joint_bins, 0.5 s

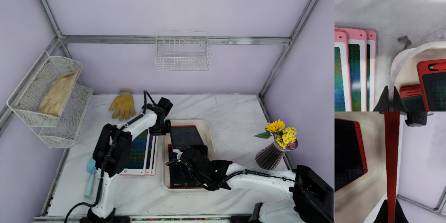R joints 59 82 46 -9 49 -53, 283 -69 157, 88 1 -47, 47 1 88, 5. L joints -29 121 97 -51 0 -30, 410 76 69, 23 -13 -97, 1 -99 13, 4. Camera -126 65 895, 63 -1 -77, -1 -100 1

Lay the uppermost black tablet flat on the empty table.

85 87 122 119 97 92 0 128 128 128 128 128 128 0
